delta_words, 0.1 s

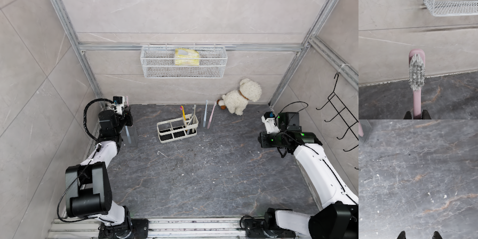R 391 675 451, -6 82 57, 100 0 10, 26. L -246 633 596, 16 20 97, 99 0 -16, 7. Camera 885, 1 77 64, 100 -1 0

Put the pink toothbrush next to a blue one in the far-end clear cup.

R right 0 open 1 L left 1 down 13 near 2 tipaway 1 close 7
